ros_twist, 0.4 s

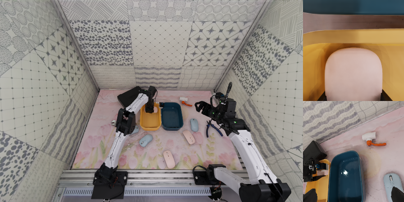R 340 -257 273, 81 22 -55, -8 -88 -47, 93. L 487 61 39, 18 -14 -97, -98 2 -19, 56. Camera -109 63 883, 63 -1 -78, 0 -100 1

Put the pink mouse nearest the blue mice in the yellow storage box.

right_twist: {linear: {x: 0.000, y: 0.000, z: 0.000}, angular: {x: 0.00, y: 0.00, z: 0.00}}
right_gripper: {position: 0.093}
left_twist: {linear: {x: 0.000, y: 0.001, z: -0.007}, angular: {x: 0.00, y: 0.00, z: 0.00}}
left_gripper: {position: 0.051}
